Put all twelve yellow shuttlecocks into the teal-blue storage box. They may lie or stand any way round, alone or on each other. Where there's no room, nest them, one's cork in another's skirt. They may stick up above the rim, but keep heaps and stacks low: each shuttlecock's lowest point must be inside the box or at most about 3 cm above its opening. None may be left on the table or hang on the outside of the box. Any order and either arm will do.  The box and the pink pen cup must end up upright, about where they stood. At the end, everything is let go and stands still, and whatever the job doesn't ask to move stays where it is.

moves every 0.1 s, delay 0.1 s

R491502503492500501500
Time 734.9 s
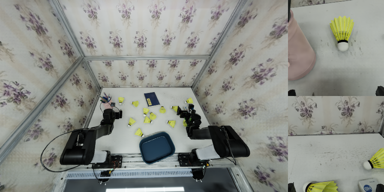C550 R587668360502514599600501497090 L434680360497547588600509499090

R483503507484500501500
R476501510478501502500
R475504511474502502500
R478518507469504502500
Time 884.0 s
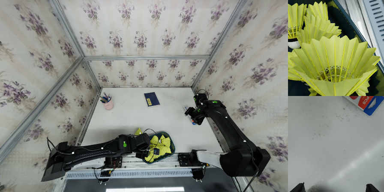C550 R587660327500598519572513431067 L509675276557582500480513403025

L509501501501499494490
L509500501501500495490
L508501500501500496490
L507502500501500496490
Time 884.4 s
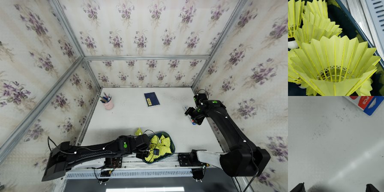C550 R587660327500598519572513431067 L510677277558581500481514403025

L506503500501500496490
L506501500501500496490
L507497500501500496490
L507495500501500496490
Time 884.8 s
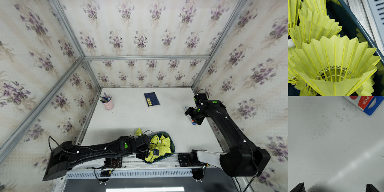C550 R587660327500598519572513431067 L510679277558581500481514403025

L506495500501500496490
L506495500501500496490
L506495500501500496490
L505496499
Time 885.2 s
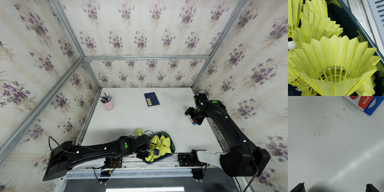C550 R587660327500598519572513431067 L510679277559581501481515403025

L503497499
L501497500
L500498500
L500498500
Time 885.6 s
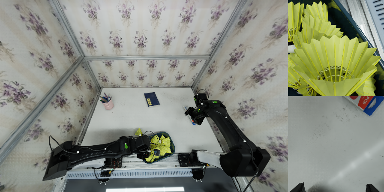C550 R587660327500598519572513431067 L511679276561579501481516403025

hold
hold
hold
hold
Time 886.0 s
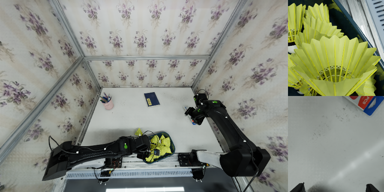C550 R587660327500598519572513431067 L511678277561579501481516403025

hold
L500500500500500501526
L500500500500500501526
L500500500500500501518
hold
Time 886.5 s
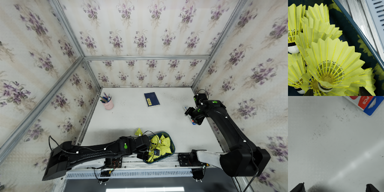C550 R587660327500598519572513431067 L511678277561579501481516403050

hold
hold
L492486500
L485472500
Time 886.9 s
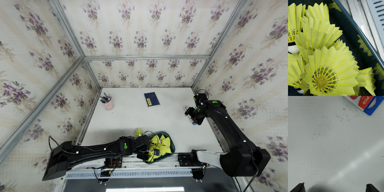C550 R587660327500598519572513431067 L511678276561579501481516403050

L481470511501505504518
L480476521503511508518
L478495529503517514510
L476507526502522518500
